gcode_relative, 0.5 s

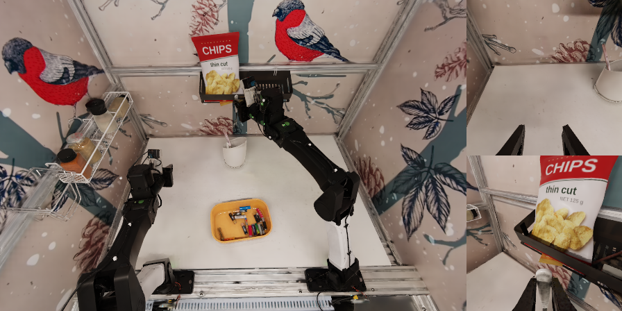R 538 34 396, 81 57 -14, 58 -82 1, 14. L 366 323 214, 92 -6 -39, -6 -100 1, 36. Camera -109 55 858, 63 0 -77, -1 -100 -1

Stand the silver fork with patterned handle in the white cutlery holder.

T1 G91 G1 X-8.3 Y-5.2 Z-59.2 A2.3 B-3.7 C-0.1 S0.0
T2 G91 G1 X0.0 Y0.0 Z0.0 A0.0 B0.0 C0.0 S37.0
